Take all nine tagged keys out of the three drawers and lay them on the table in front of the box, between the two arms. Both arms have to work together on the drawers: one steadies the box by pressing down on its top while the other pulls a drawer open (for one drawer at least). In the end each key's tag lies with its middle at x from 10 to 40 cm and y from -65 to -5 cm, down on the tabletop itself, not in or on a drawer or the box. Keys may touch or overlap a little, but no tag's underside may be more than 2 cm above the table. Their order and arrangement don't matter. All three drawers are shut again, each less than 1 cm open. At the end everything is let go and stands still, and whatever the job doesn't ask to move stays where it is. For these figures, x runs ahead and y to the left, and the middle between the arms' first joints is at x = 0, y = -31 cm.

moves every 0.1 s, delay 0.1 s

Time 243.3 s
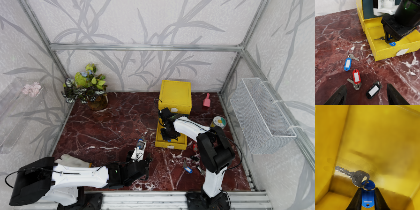C550 R517707362494596526597500524021 L484694330529552580594501465064

R510441512526507504500
R507462510519505502500
R502476509513504502500
R498484508508502501500
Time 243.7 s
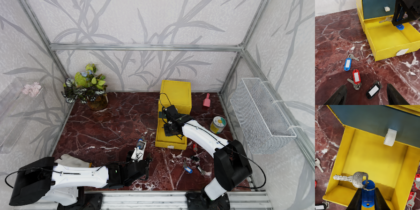C550 R520695364493590543598498519021 L484694330529552580594501465064

R498487506506502501500
R497487505506502502500
R497487505506501502500
R497487505505501502500
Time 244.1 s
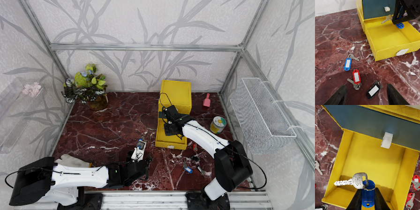C550 R520695364494589545598498518021 L484694330529552580594501465064

R498489503504501501500
R499493502
R499496501
R499497502
